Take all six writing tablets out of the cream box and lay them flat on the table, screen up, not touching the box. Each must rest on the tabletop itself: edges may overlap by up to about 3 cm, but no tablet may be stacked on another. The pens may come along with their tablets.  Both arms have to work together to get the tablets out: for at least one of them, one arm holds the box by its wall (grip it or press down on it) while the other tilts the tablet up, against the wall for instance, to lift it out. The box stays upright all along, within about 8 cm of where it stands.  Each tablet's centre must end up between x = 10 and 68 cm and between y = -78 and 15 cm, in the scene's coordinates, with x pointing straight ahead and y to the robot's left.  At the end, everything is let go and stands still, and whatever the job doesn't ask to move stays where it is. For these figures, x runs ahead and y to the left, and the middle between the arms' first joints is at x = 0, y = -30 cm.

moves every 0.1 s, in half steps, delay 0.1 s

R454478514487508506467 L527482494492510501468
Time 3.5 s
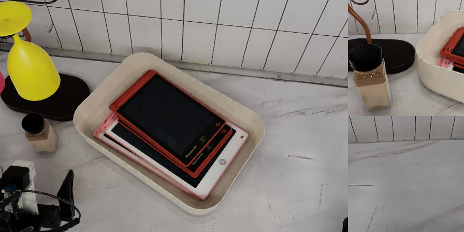C559 R596669294515525596599502484093 L445666318510522597599503489093

R405458527473518510467 L557466488486520500468
R370430540465526513483 L581444485480528501482
R380432535456540516500 L591440486478532499500
R405478517439550514500 L582472491464530505500
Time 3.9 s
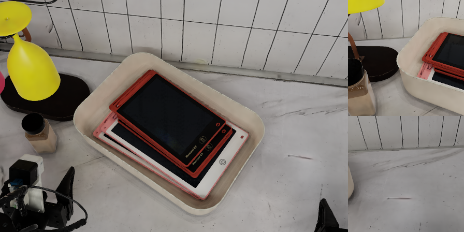C559 R575656302512530595599506486060 L453657317519523595598503480061

R416512503431554511500 L570502496455530510500
R419532497430550507500 L553524517446528517500
R420536493436548505500 L539530535444528520500
R420530491442546504500 L531540548443530526500
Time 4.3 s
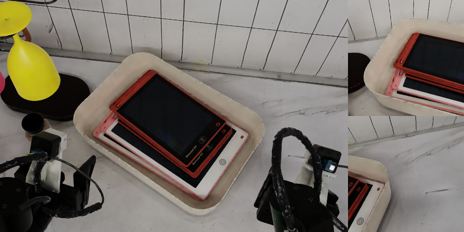C559 R553650310521555581594510469060 L464650321531538587594501467061

R418520491446544503500 L523548547441530528500
R416514489448542503500 L518546544441530528500
R416510487448540503500 L518542542443532528500
R458516471459530497500 L516540540443532528500
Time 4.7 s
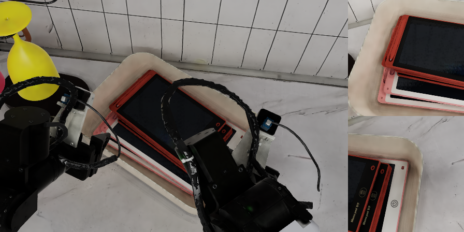C559 R533649317528573563587508452060 L468653334534561571589502455061

R498522454469522494500 L513540539441532528500
R530524441474514487500 L505538509452524521500
R525508464485510492500 L497534480466518515500
R513502480491506495500 L490534457475512509500
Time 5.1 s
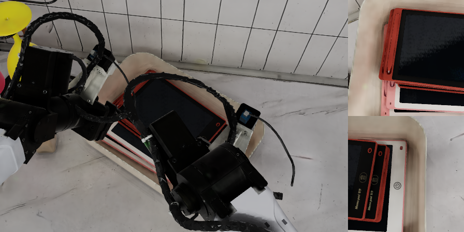C559 R528652315533580550583501444060 L472654345534577554583502445061

R508498487495504497500 L492520469484508504500
R505498493 L496510482492506501500
R503502495 L496506488494504501500
L497504492
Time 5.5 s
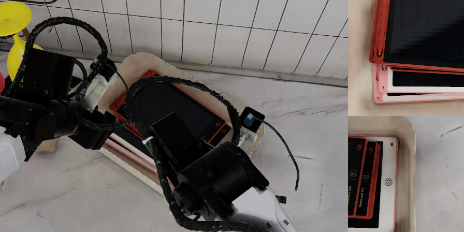C559 R530651312535581547581498442060 L471657341533582547581500442061

L499502496
L500498500
hold
L501496504
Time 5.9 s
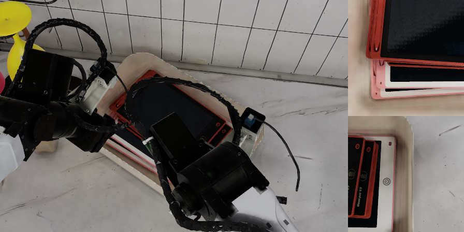C559 R530651312536581546581498442060 L471658340534583545581499441061

L501496504
L501496504
L501496504
L501496504
L501496504
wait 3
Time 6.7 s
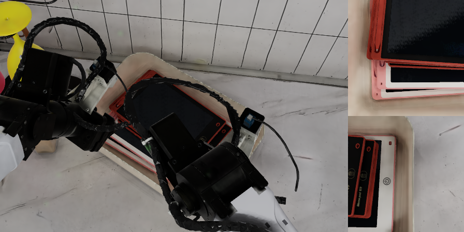C559 R530652312536581547581498442060 L471658340534582545581499441061

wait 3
R523534521495500505500 L501502506
R546568542489498508500 L500504512
R550610544485498510500 L500506516
R550628542485498512500 L500512518
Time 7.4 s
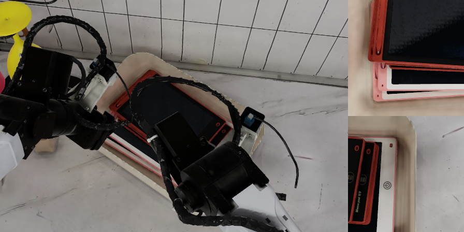C559 R533657315536582546581497442060 L471657341534582546581500441061

R520612526491496511490 L500516516
R490590515495492511490 L500516514
R479556509499492510474 L500514514
R482534504499494510479 L502512514
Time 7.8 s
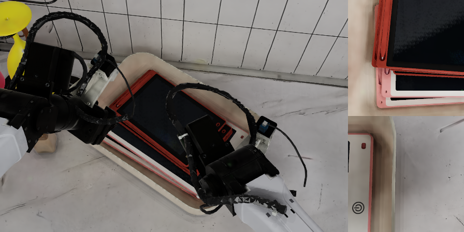C559 R540673319535584541580495441046 L471658344534582546581500442061

R486520500499496508460 L502512514
R489514495497496506469 L502514514
R499514480495496505487 L500516512
R509516464492498503500 L500518512
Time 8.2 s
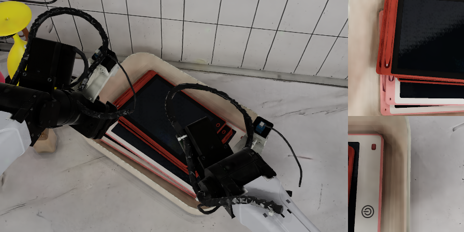C559 R538674321533584543581499441003 L471658348534581547581500442061

R519516447492498503500 L501518510496504501500
R527516432490500501500 L501518510496504501500
R537516416486500500498 L501518510494504501500
R546516409483502496498 L501518510494504501500
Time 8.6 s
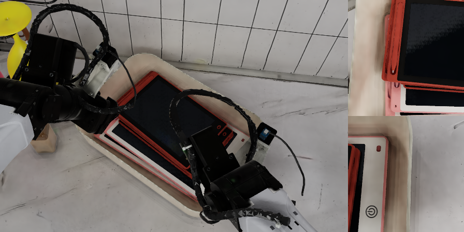C559 R539674318530582548581505441003 L471659351534581548581500442061

R546516411481502496498 L501518508494504501500
R543516415481502495498 L501520506494504501500
R533516433481500495498 L500518500494504501500
R527516446481500495498 L502516498
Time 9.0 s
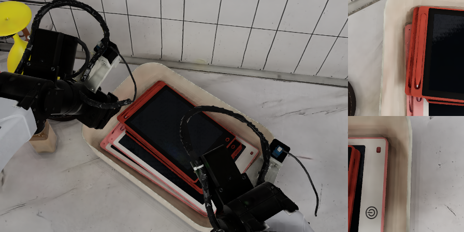C559 R543674311530582548580506440002 L471660353534581547581500441061

R522514453481500495498 L501516494
R522516455481500495498 L501514494
R522516455481500495498 L501514494
R522514455481498495498 L501514494
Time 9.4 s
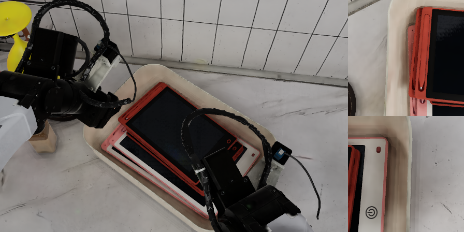C559 R543674310530582548580506440002 L471660353534581547581500441061

R522516457481498495498 L501512494
R519514461481498495498 L499508496
R516514468483498494498 L500504498
R512514472483498494498
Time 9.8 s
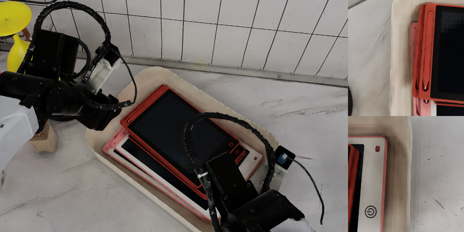C559 R544674308530583547580505440002 L471662353535582545580499440061

R513514474485498496498
R511514476485498496498
R509512477487498496498
R507512481487496496498
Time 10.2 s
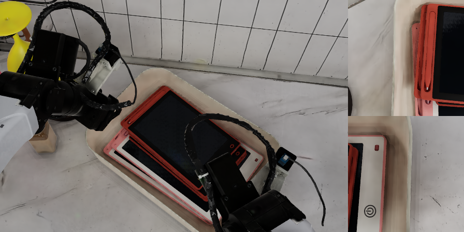C559 R544674307531584546579504439003 L471662353535582545580499440061

R506512483489496495498
R504512487491496495498
R505512489491496495498
R505512489491496495498
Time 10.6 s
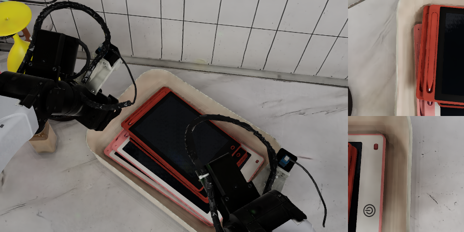C559 R545674306531584544579503439003 L471662353535582545580499440061

R505510489491496495498
R507510489491496495498
R507510489491496495498
R507510489491498495498
R507510489491498495498
R505510489493498495498
R505510489493498495498
R505510489493498495498
R505510489493498495498 L493528507
R507510489493498495498 L484556516
R507510489493498495498 L486574514500500500490
R507508489493498495498 L491582507498502500490
R507510489493498495498 L500556502500502500474
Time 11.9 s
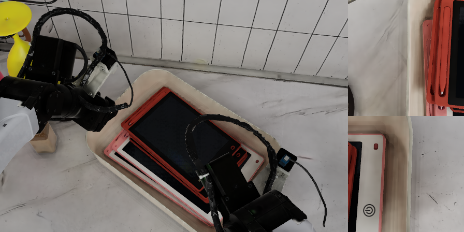C559 R545674306531584544579503439003 L469669354534583544581498441054

R507508489493498495498 L508526503504504499479
R507508489493498495498 L509504505506502499460
R505508489493498495498 L506500501506502499470
R505508489493498495498 L506502497502502500488
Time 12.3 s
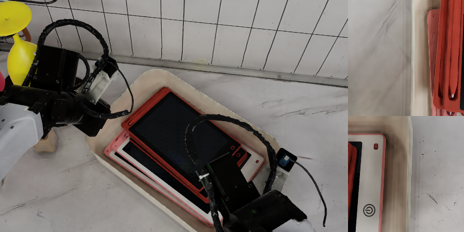C559 R545674306531584544580503439003 L469674355535583544580498440008

R507510489493498495498
R507508489493500495498 L498502502
R507508489493500495498 L498502502
R507508489494500497514 L498502502
R507508489494500497508
R507508491
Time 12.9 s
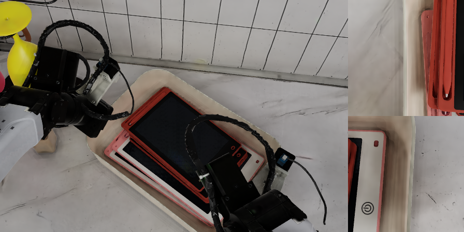C559 R545676305531586542582498443009 L470674354537582543579497439003

R503488506508512503500 L494502503
R504480514515516506500 L488502504503496504498
R502478518517516506500 L484502504503494506499
R502478518517514506500 L484502504501494506499
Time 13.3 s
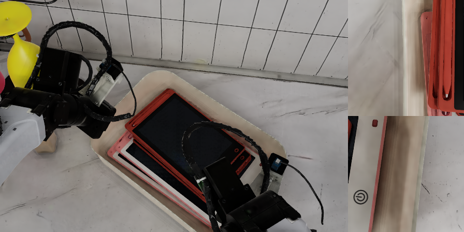C559 R545679303531587537584493446011 L472674354539582543578496437003

R502478518515512506509 L484502504501494506499
R502476518515510504509 L484502504501494506499
R498472518515508504515 L484502504501494506499
R495470521515504504510 L484502504501494506499
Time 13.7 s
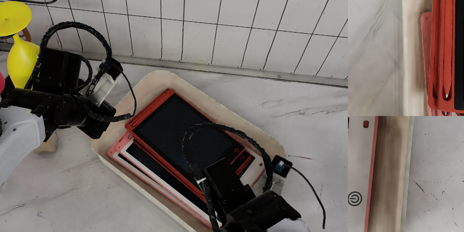C559 R546679302533587536581493442022 L472674354539581543578496437003

R493456523515502506512 L486502504501494506499
R488444528515500508507 L486502504501496506499
R473412542514496516500 L486502504501496506499
R457380558514494526500 L486502504501496506499
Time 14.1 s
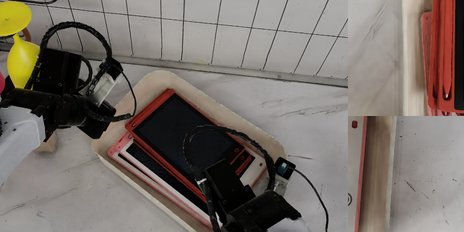C559 R547678301536587534580491441036 L472674354539581543578496438003

R426392593512488547500 L486502504501496506499
R393428616509480565500 L486502504501496506499
R366476627501472579500 L488502504501496504499
R352506629495466583500 L488502504
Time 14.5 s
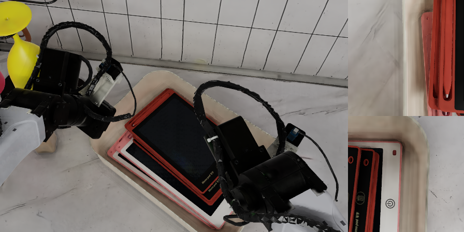C559 R542663311521591535580505440036 L471674354538581544578497438003

R376502596501470566500 L490502501
R405484561509476549500 L490502501
R432466534514480532500 L492502501
R439456539522484527500 L494502501
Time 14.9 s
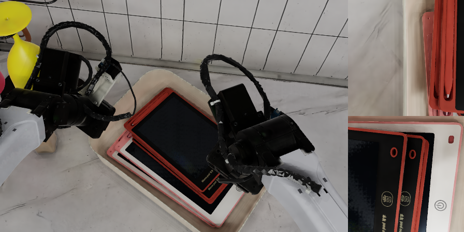C559 R534670320499596526580516442036 L471674354537582544579497439003

R443454544525486523500 L494502501
R446452548527486521500 L494502501
R452454549527488519500 L494502501
R460460544524492515500 L494502501
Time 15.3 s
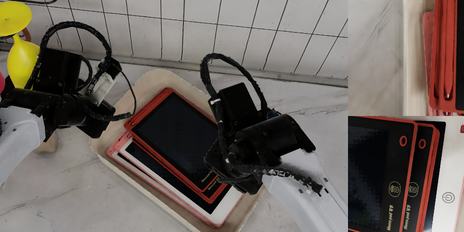C559 R530668320493596526581521445036 L471674354537582544579497439003

R470476534520494511500 L494502501
R483486524513498506500 L496502501
R491490519511500505500 L496502499
R498494512506502501500
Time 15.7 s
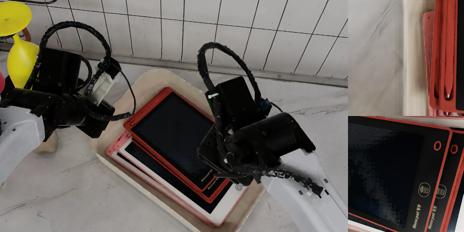C559 R526665324487594533582529450036 L470674354536582545580498440003

R501496506
hold
hold
R504500497 L502502498
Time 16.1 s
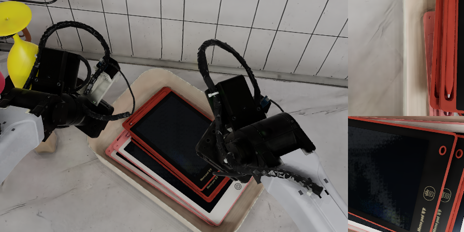C559 R526664326486593535581531451036 L470674355536582545580498440003

R504500497 L502502498
R504500497
R504500497
R504500497
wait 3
R509524495487490508476 L502502498
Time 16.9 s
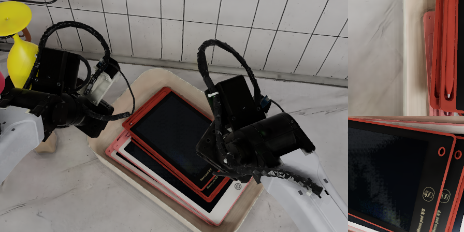C559 R526664326486593535581531450036 L470674355536582545580498440003

R515546492474478518476
R519566489467472523486
R523586493463470523500
R513600490468474516500
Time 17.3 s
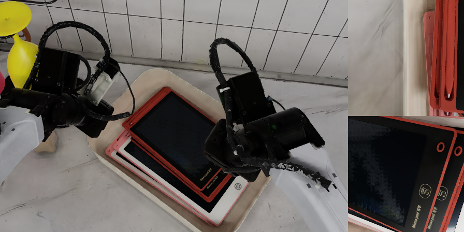C559 R528667325479594527582532453012 L470674355536582545580498440003

R498600484476478513500
R488580485485484510500
R485564490491488509500
R486544502497492506500
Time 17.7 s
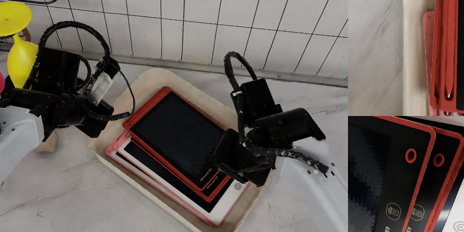C559 R531678323474595515584530455012 L470674355536582545580498440003

R488532504499492506500
R490528503497494506500
R492528499497494505500
R494528497495494505500
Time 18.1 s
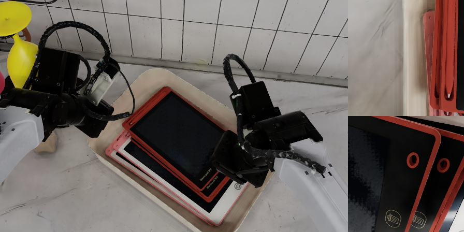C559 R530679324473595516584532456012 L470674355536582545580498440003

R494528497495494505500
R494526497494494503500
R498524498494496503500
R500518498
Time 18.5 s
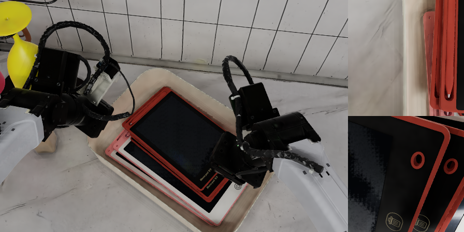C559 R529681324471595514584533457012 L470674355536582545580498440003

R502506500
R502506500 L504502497
R504506499
R504506499
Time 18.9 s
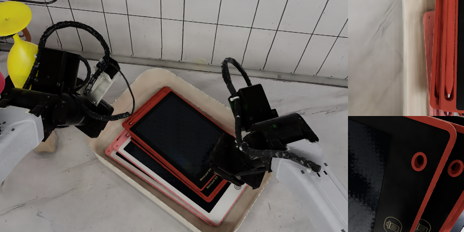C559 R529682324469594513584533458012 L470674355536582545580499440003

R504506499
R502506500
R502504500
R502504500
R502504500
R502504498
R489504508
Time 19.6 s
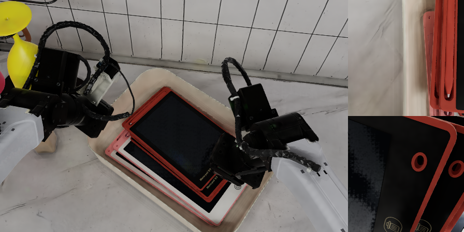C559 R529682324469594513584533458012 L470674355536582545580499440003

R476504517500498498500
R471502522
R468504514498496498500
R467504507498496500500
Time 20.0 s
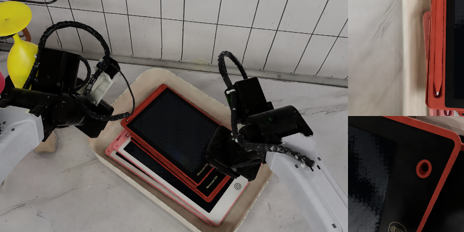C559 R526682328468594514584535459012 L470674355536582545580499440003

R464504505499496504500
R466504499500496502500 L504502497
R463504493500496500500 L504502497
R460506489 L506502497
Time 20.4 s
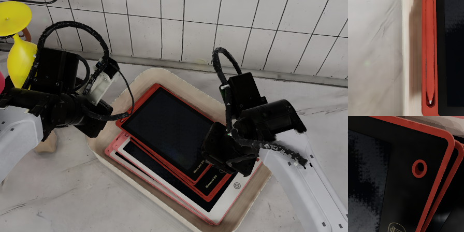C559 R525682330468594513585534459012 L469674355536582545580499440003

R458504486 L506500497
R461504483 L506500497
R463504483 L506500497
R470504486 L504500497
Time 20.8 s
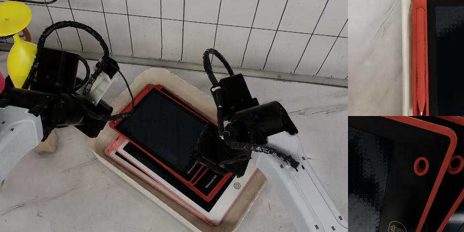C559 R521682329468594514585535461012 L469674355536582545580499440003

R470502486 L504502497
R473502492 L504500497
R475502495499500504500 L504500497
R477502495 L504500497
